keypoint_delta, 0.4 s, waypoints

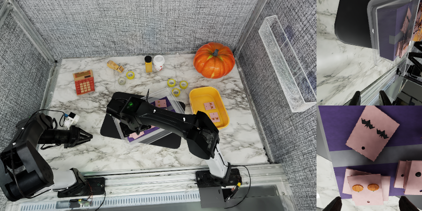R -98 786 302, -4 99 12, 93 0 37, 68. L -309 788 261, 75 64 17, 62 -77 16, 24. Camera 889, 0 88 48, 100 0 0

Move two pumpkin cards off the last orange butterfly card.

R501525498496500498505499502 L500500500503497501497504499
